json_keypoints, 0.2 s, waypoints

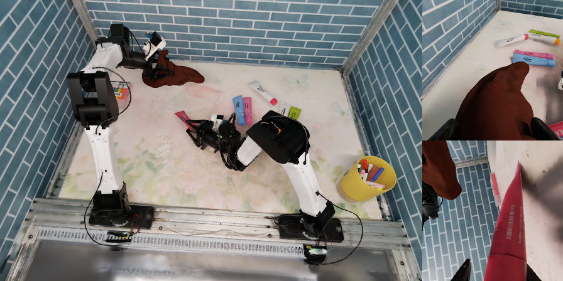R 331 119 61, 51 86 -11, -21 0 -98, 46. L 522 211 177, 29 -85 -43, -94 -33 3, 70. Camera -180 18 830, 51 2 -86, 6 -100 2
{"right": {"points": [270.7, 15.9, 74.3, 338.2, 118.7, 93.4, 324.5, 118.6, 29.3]}, "left": {"points": [487.2, 313.2, 228.9, 479.4, 195.9, 177.9, 564.3, 225.8, 175.6]}}

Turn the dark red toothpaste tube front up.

{"right": {"points": [263.8, 11.3, 56.9, 327.2, 117.5, 71.1, 311.6, 114.7, 6.7]}, "left": {"points": [487.2, 313.2, 228.9, 497.6, 202.3, 177.4, 546.2, 219.4, 176.1]}}
